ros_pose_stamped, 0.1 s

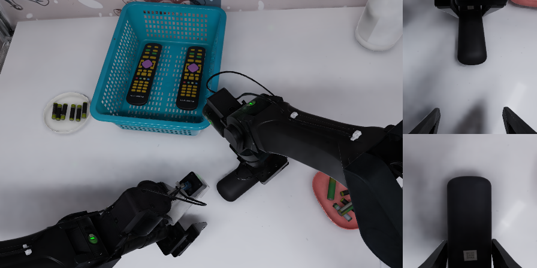R 320 -116 23, 21 -26 -94, -78 -63 0, 49. L 200 38 49, 44 -55 -71, -78 -62 -1, 71. Camera 10 -15 724, 47 4 -88, 3 -100 -3
right_pose: {position: {x: 0.3201, y: -0.1164, z: 0.0232}, orientation: {x: 0.889, y: -0.425, z: 0.154, w: 0.075}}
right_gripper: {position: 0.0491}
left_pose: {position: {x: 0.2004, y: 0.0377, z: 0.0493}, orientation: {x: 0.832, y: -0.403, z: 0.344, w: 0.163}}
left_gripper: {position: 0.0706}

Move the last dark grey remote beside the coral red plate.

right_pose: {position: {x: 0.3185, y: -0.1181, z: 0.0222}, orientation: {x: 0.888, y: -0.428, z: 0.151, w: 0.080}}
right_gripper: {position: 0.0057}
left_pose: {position: {x: 0.2043, y: 0.0290, z: 0.0619}, orientation: {x: 0.822, y: -0.396, z: 0.369, w: 0.179}}
left_gripper: {position: 0.0715}
